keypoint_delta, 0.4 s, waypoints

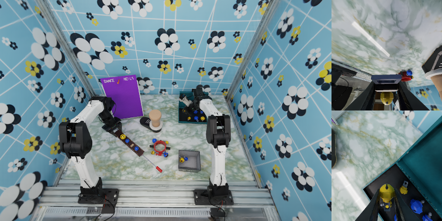R 143 804 649, -42 83 37, 66 0 75, 29. L -296 765 435, 28 93 -24, 62 1 78, 40. Camera 880, 0 78 63, 100 0 0

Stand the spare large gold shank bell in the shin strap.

R554515383496498461440497426 L500500500475499469525501531
